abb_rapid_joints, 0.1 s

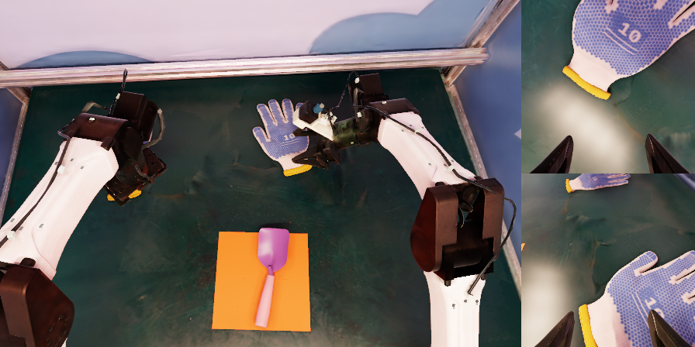R joints 7 145 120 -49 -54 -64, 513 -121 64, 8 82 -57, 98 -16 -10, 71. L joints -12 126 109 -69 -13 -57, 438 234 86, 11 20 -97, 69 -72 -7, 71. Camera 158 -6 760, 39 -3 -92, -6 -100 0
T_ROB_R: MoveAbsJ [7.5,145.1,119.6,-49.4,-54.1,-64.4], vmax, fine, tool0;
T_ROB_R: g_MoveTo 71.3;
T_ROB_L: MoveAbsJ [-12.1,126.4,108.7,-68.5,-12.7,-56.9], vmax, fine, tool0;
T_ROB_L: g_MoveTo 70.6;

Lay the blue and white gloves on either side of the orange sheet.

T_ROB_R: MoveAbsJ [8.1,148.2,123.1,-49.8,-51.0,-66.4], vmax, fine, tool0;
T_ROB_R: g_MoveTo 72.4;
T_ROB_L: MoveAbsJ [-8.4,133.0,118.6,-66.6,-15.3,-56.5], vmax, fine, tool0;
T_ROB_L: g_MoveTo 71.4;
